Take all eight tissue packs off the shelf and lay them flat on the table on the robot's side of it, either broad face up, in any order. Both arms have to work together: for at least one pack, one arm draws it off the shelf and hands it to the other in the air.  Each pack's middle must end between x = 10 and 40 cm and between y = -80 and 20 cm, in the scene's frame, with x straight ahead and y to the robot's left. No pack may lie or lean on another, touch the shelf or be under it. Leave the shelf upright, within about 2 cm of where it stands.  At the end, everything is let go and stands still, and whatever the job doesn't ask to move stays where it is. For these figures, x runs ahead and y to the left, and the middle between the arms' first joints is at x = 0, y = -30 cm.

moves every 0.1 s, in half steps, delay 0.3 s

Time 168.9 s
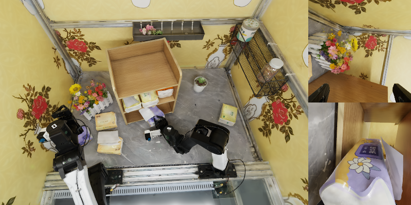C560 R500726357449528581482404521055 L404662335460537584483407533088

R506466408496490498500
R485480433496468494500
R466492448494448490500
R457512446495428484500
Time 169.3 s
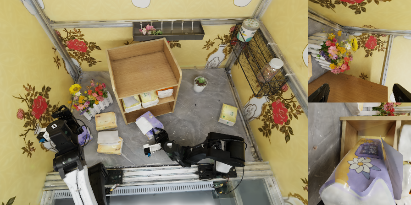C560 R498717335442525577484403519055 L404662335460537584483407533088

R453524436493414482500
R460538420493406480500
R467550404491400478500
R474566415493418480500
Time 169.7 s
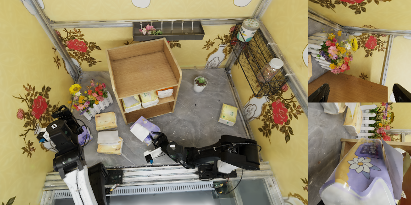C560 R494712328428526565480403517055 L404662335460537584483407533088

R477574431493436486500
R480576455495460488500
R483562475496476494500
R482528491498488498514
